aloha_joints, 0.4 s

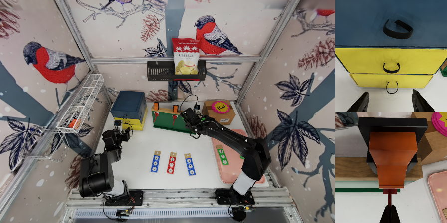R joints 42 99 84 -45 35 43, 381 -105 193, 67 -16 -72, -22 -97 1, 5. L joints 17 84 24 39 22 7, 386 353 124, 93 -10 -34, -11 -99 0, 54. Camera -116 61 899, 64 0 -77, -1 -100 -1
[0.294, 1.459, 0.423, 0.686, 0.379, 0.127, 0.56, 0.727, 1.726, 1.471, -0.791, 0.616, 0.752, 0.05]

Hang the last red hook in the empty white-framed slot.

[0.294, 1.459, 0.423, 0.686, 0.379, 0.127, 0.56, 0.817, 1.625, 1.120, -0.346, 0.830, 0.682, 0.00]
